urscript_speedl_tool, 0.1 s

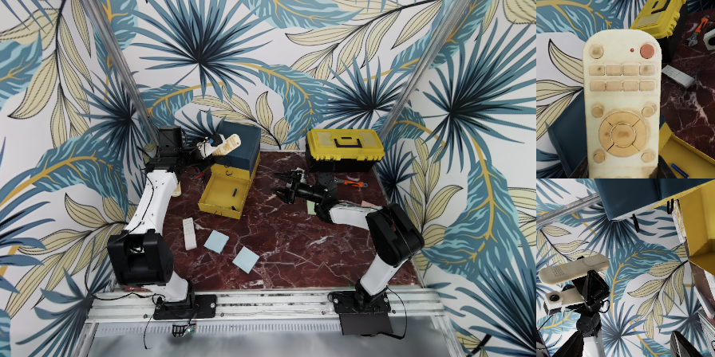R 62 675 486, -95 1 31, -9 95 -31, 66. L -139 580 549, 67 39 63, 46 45 -76, 44. Camera 901, 4 80 60, 100 -5 0

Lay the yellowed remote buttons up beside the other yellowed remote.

speedl(in_tool([-0.002, -0.005, 0.001, 0.00, 0.00, 0.00]), a=5) # right
rq_move(75) # right
speedl(in_tool([-0.143, -0.162, -0.093, 0.63, -0.92, -1.30]), a=5) # left
rq_move(152) # left
